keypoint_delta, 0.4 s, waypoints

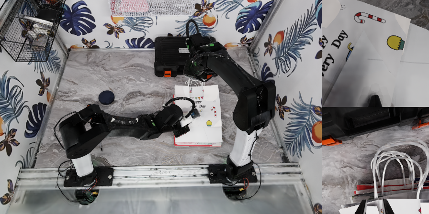R 145 681 558, -6 94 34, 97 14 -20, 20. L 128 760 356, 73 59 36, 33 16 -93, 0. Camera 837, 0 87 50, 100 0 0

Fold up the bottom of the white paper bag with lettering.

R504451473496499502507501500 L499427487493508499493508499
